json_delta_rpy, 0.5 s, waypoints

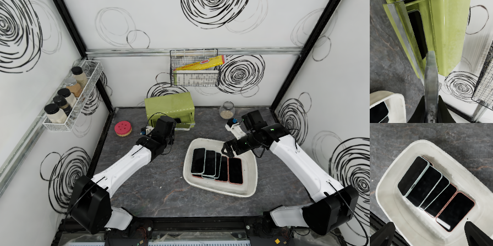R 282 -154 215, 30 37 -88, 48 -86 -20, 93. L 394 126 228, 83 -14 -54, 55 -3 84, 10. Camera -126 64 887, 64 -1 -77, -2 -100 0

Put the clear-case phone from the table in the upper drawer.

{"right": {"position": {"x": -44.3, "y": -126.5, "z": -13.9}, "rotation": {"roll": -5.9, "pitch": -4.2, "yaw": -20.9}, "grip": 1.00}, "left": {"position": {"x": 53.2, "y": 25.8, "z": -22.8}, "rotation": {"roll": 6.4, "pitch": 9.1, "yaw": 18.8}, "grip": 0.00}}
